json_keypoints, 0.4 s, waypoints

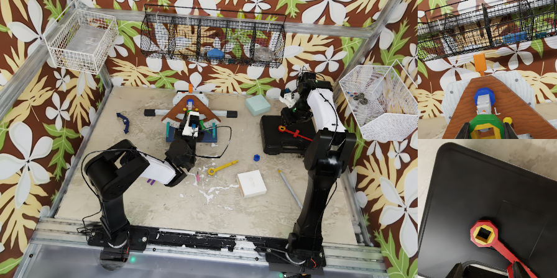R 483 -303 122, 19 8 -98, 39 -92 0, 45. L 393 96 225, 98 5 18, 8 -97 -22, 31. Camera -158 2 876, 57 2 -82, 8 -100 3
{"right": {"points": [459.7, -312.2, 239.0, 470.3, -272.9, 121.6, 495.7, -332.9, 121.8]}, "left": {"points": [274.7, 90.9, 203.3, 394.8, 71.4, 219.0, 390.5, 121.3, 230.2]}}

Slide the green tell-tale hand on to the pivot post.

{"right": {"points": [460.1, -312.3, 238.0, 470.2, -272.1, 120.6, 496.2, -332.8, 120.6]}, "left": {"points": [272.9, 91.7, 204.5, 391.8, 88.5, 223.4, 389.9, 107.9, 227.9]}}
